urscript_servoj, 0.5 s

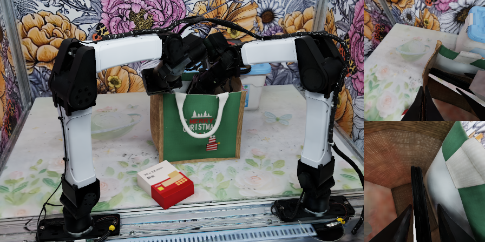R joints 33 97 76 -30 -18 -38, 348 -12 171, 36 59 -72, 93 -29 22, 48. L joints -54 95 90 -69 -46 -65, 297 95 236, 70 25 -67, 31 -95 -2, 6. Camera -721 130 717, 86 -10 -50, -11 -99 0
servoj([0.5729, 1.6875, 1.3349, -0.5163, -0.3068, -0.6603]) # right
rq_move(126) # right
servoj([-0.9453, 1.6507, 1.5721, -1.1977, -0.7979, -1.1407]) # left
rq_move(239) # left

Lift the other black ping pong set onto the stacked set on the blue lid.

servoj([0.5973, 1.6742, 1.3280, -0.4414, -0.4024, -0.6267]) # right
rq_move(255) # left
